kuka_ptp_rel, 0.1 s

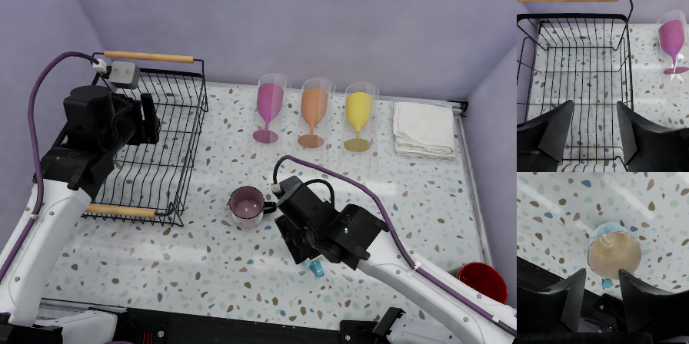R joints 48 76 67 -59 8 17, 186 -111 148, 33 17 -93, 50 -87 2, 46. L joints -10 81 78 -26 -4 -2, 422 245 272, 87 -7 -49, -8 -100 -1, 57. Camera 5 -14 867, 44 1 -90, 1 -100 0

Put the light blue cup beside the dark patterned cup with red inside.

R: PTP_REL {A1 0.36, A2 0.47, A3 0.44, A4 -0.28, A5 -0.27, A6 -0.16}
R: GRIP(44.6)
L: GRIP(56.2)
